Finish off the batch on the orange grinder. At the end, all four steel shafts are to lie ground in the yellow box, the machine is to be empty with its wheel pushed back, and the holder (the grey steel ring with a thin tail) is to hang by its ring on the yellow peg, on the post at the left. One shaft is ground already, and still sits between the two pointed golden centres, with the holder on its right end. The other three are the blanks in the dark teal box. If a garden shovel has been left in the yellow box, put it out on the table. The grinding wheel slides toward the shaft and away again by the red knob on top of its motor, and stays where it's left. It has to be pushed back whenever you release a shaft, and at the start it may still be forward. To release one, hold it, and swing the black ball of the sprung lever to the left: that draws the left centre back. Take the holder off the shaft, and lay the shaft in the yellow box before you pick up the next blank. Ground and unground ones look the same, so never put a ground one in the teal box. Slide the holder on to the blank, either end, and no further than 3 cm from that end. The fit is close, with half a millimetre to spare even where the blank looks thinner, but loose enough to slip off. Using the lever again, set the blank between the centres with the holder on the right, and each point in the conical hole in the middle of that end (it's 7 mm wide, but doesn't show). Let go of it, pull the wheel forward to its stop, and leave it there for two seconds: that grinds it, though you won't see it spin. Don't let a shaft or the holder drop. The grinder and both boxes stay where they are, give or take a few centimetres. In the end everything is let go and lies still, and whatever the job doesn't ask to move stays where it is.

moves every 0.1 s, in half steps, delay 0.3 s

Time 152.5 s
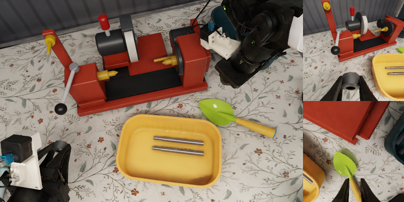C561 R541626334486597520581499558021 L447608284514537592599501485028

R553510570495528497500
R542512572495528497500
R534512572492530498500
R526512544493522496500
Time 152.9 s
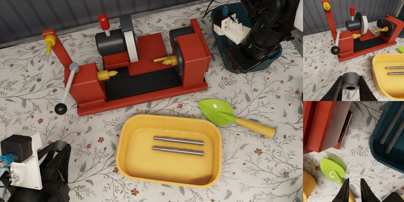C561 R548626346489597521588500548021 L447608284514537592599501485028

R530514545493524496500
R531516549493526496500
R535516570493530496500
R532518552493526494500
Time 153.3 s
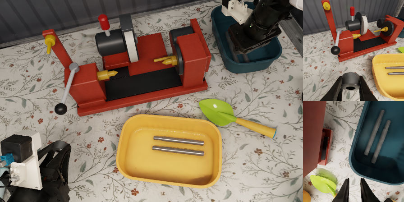C561 R550627355490597522592501539021 L447608284514537592599501485028

R529524539491524494506
R523524527491524494506
R522524533491522494500
R524526531491522494500
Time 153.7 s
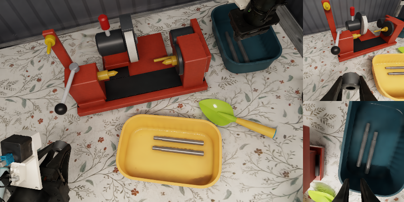C561 R553628366491597523596503528024 L447608284514537592599501485028

R524526521491518494500
R524524511491516494500
R522524504491514492505
R519524506493512493505
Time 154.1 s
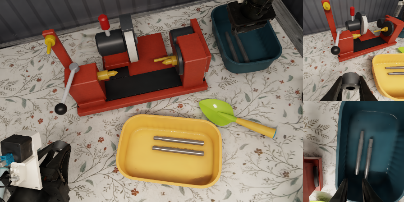C561 R553630374492597523598503520027 L447608284514537592599501485028

R517524508493512493500
R517526508493510493500
R517526508493510493500
R516524501493508493500
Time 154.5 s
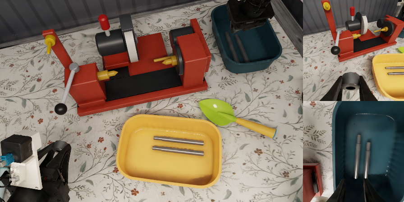C561 R554631376493597523599504515031 L447608284514537592599501485028

R517520497493508493500
R517518495493506493500
R517516495493504493500
R516518493493504493500
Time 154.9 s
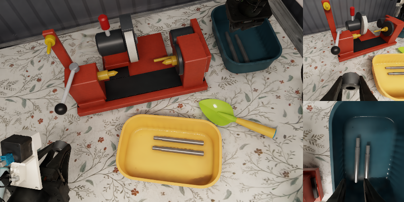C561 R554632377494597523599504512031 L447608284514537592599501485028

R516518493493504493500
R516516493495504495500
R511512494495502497500
R509508496
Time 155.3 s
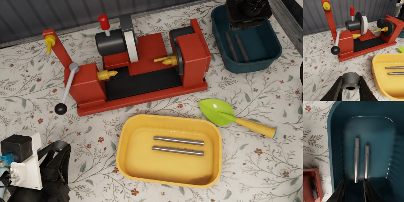C561 R554633377495597522599503511031 L447608284514537592599501485028

R505506497
hold
hold
R498496502
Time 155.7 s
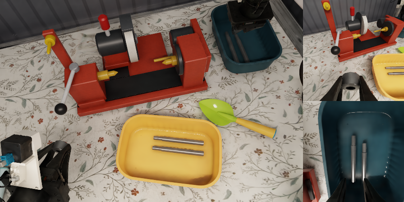C561 R556635377497598519599501510031 L447608284514537592599501485028

R498496502
R498496502
R498496502
R498496502
R498496502
R498496502
R498496502
R496506509
R495516515
R492538529
R490558537
R492554529
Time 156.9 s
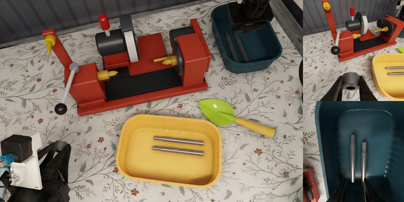C561 R556635378497598520599501510031 L447608284514537592599501485028

R492554521
R492542517
R492534519
R493538513
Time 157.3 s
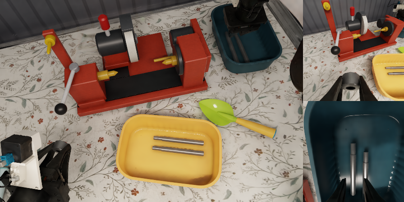C561 R555643381497598518599501510031 L447608284514537592599501485028

R494540507
R496540501
R496542497
R497538495
